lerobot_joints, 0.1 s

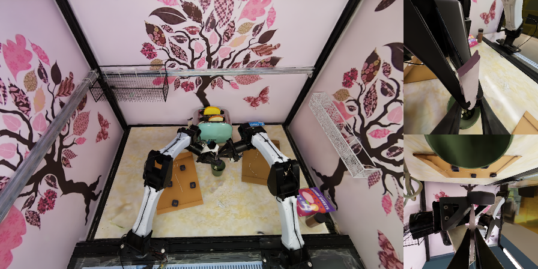R joints 18 138 127 -77 -72 91, 399 -7 193, -28 91 -31, -95 -30 -2, 9. L joints -18 139 119 -70 67 88, 396 6 142, -28 -87 -40, -95 31 1, 30. Camera -85 39 907, 65 5 -76, 8 -100 0
{"right_j1.pos": 18.0, "right_j2.pos": 138.1, "right_j3.pos": 126.6, "right_j4.pos": -77.1, "right_j5.pos": -71.9, "right_j6.pos": 90.7, "right_grip.pos": 10, "left_j1.pos": -18.4, "left_j2.pos": 138.6, "left_j3.pos": 119.5, "left_j4.pos": -69.7, "left_j5.pos": 67.3, "left_j6.pos": 87.8, "left_grip.pos": 32}

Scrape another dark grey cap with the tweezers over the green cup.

{"right_j1.pos": 16.7, "right_j2.pos": 138.4, "right_j3.pos": 126.3, "right_j4.pos": -79.3, "right_j5.pos": -76.0, "right_j6.pos": 89.7, "right_grip.pos": 0, "left_j1.pos": -17.9, "left_j2.pos": 139.0, "left_j3.pos": 119.3, "left_j4.pos": -69.5, "left_j5.pos": 65.7, "left_j6.pos": 88.0, "left_grip.pos": 21}
